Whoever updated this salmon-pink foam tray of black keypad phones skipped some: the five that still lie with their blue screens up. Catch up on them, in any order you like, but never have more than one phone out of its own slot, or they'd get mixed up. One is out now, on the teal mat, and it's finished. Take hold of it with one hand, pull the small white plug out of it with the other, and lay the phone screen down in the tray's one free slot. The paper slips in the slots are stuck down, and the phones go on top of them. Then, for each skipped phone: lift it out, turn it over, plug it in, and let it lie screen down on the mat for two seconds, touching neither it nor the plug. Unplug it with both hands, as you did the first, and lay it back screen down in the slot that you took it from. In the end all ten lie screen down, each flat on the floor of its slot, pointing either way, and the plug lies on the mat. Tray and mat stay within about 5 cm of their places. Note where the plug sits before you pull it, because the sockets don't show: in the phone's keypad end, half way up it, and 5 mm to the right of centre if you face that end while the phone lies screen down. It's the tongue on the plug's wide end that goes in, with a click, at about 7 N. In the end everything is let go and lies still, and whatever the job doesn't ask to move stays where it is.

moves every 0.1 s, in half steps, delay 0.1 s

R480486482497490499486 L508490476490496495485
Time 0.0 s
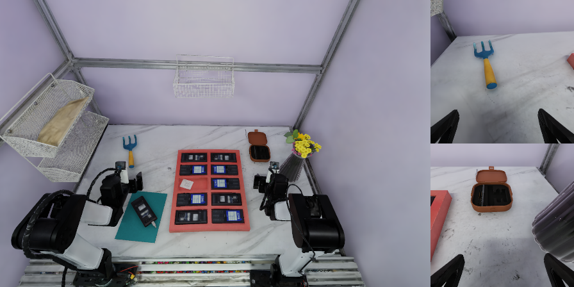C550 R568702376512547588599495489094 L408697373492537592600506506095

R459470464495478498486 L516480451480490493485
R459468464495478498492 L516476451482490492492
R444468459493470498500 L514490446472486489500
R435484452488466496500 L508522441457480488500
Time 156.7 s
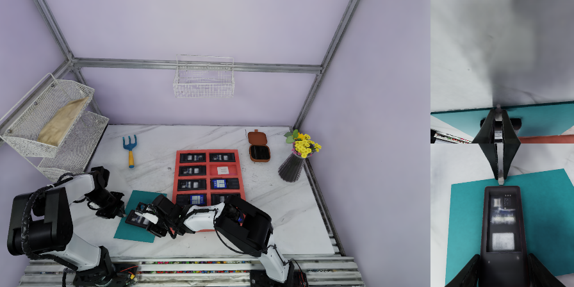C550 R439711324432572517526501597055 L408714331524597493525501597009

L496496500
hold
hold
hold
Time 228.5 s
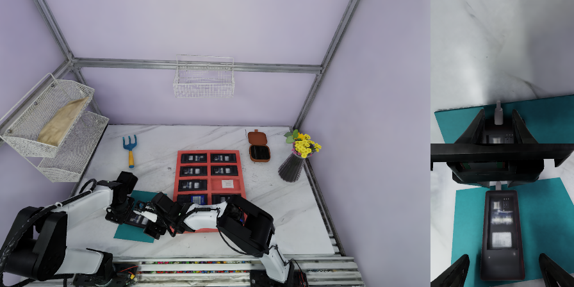C550 R438708324431571516524501597082 L408712329476597505522500597032

R497522497 L494504502
R497522497 L496502501
R497520497
R498520494
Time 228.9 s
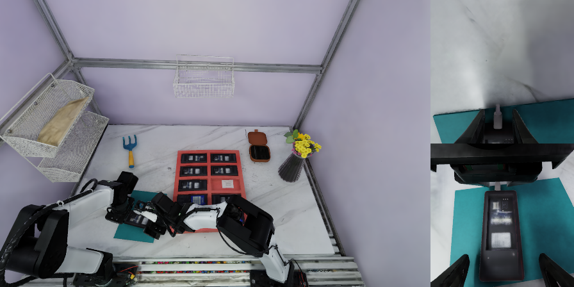C550 R438709325431571517524500597082 L408713330474596505522501597032

R496514495
R495504498
R496498500
R496494501
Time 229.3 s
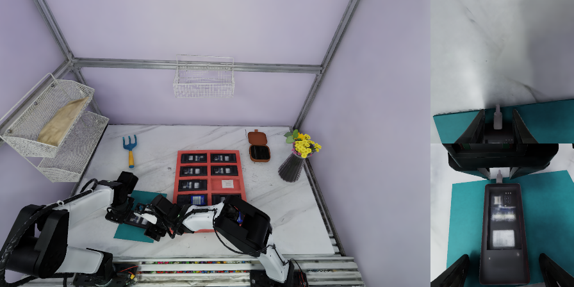C550 R438711324433572516524500597082 L408713330474596505522501597032

R498494501
R498496501
hold
R500498500500500500460 L502500499500502500468
R500500500500500500460 L500500500500502500468
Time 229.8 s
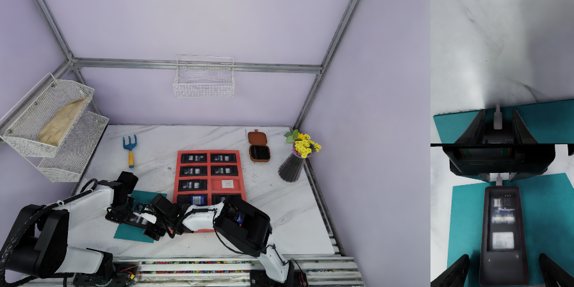C550 R438711324432572517524500597072 L408713330474596505522501597022

R502500499500500500478 L500500500500500500488
R500500500500500500487 L500500500500500500492
R502500499500500500487 L502500499500500500492
R500500500500500500487 L500500500500500500492
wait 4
L492500501501500504492
L481500501501500508492
R512512498498500494490 L462498501502498516492
R524524495494502489490 L445496502501496525492
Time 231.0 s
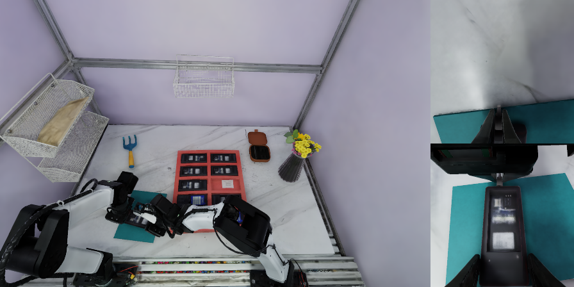C550 R438711324432572517524500597055 L407713330474596505522501597009

R535536491492502484490 L428494502502494533492
R547548489490502478490 L413490501503494542492
R545546489490502478490 L440492499501498530492
R544546488492502478490 L466494500501500519492
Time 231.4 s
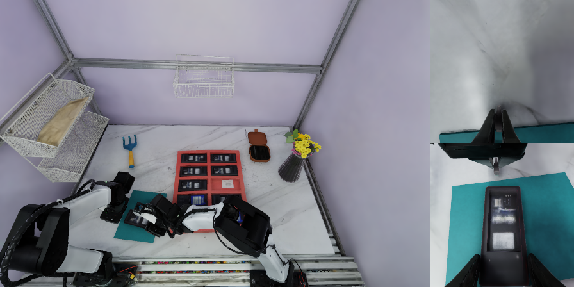C550 R438711324433572517524500597055 L399712330462592505519503598009

R534532489494502483490 L486490503499502503492
R527520492495500487490 L495488504498504490492
R521510492494500489490 L500486506498504484492
R521510492494500489490 L507484508501506485492
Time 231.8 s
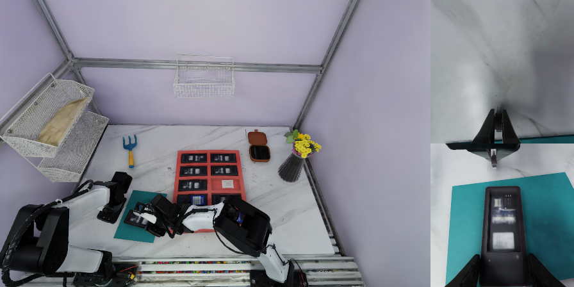C550 R438711324433572517524500597055 L396712330459591504518504598009

R518504496496500491490 L512482510503506484492
R514498497498500494490 L512482510502506482492
R511494496 L510482509500504483492
R507490497499500496490 L511480511502504482492
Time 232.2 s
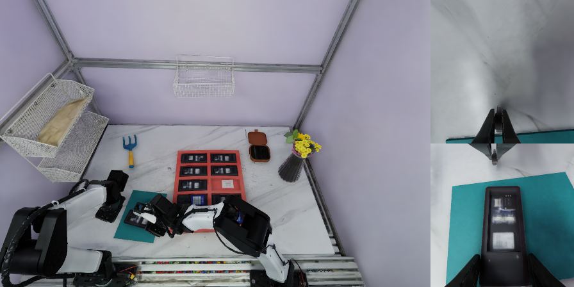C550 R438711324433572517524500597055 L396711331465594504520504598009

R504484499499500498490 L512482508503506484492
R502478499500500500490 L512482508503506484492
R500478500501500502490 L511482507501504487492
R500478500 L510484509502504489492
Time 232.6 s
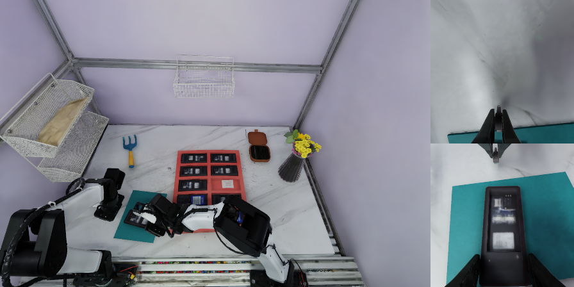C550 R438711324433573516524501597055 L397710331470595504522503598009

R500478500 L509486507503502492492
R500478500 L507488506503502492492
R500478500 L504488505504500494492
R500478500 L505488507504500494492
